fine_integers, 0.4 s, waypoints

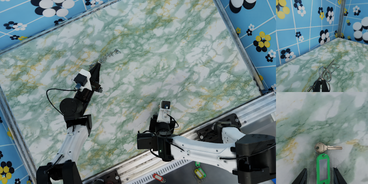R 174 -85 25, 41 -23 -88, -52 -86 -2, 35. L 462 63 156, 64 -77 -3, -77 -64 1, 2. Camera 281 -23 815, 4 -2 -100, -42 -91 0
17388,-8452,2523,28364,-7980,7172,3495,46215,6348,15579,17297,-7923,16748,194

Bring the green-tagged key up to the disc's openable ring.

17347,-8663,2067,28268,-7727,7100,3378,46216,6348,15582,17297,-7924,16749,0
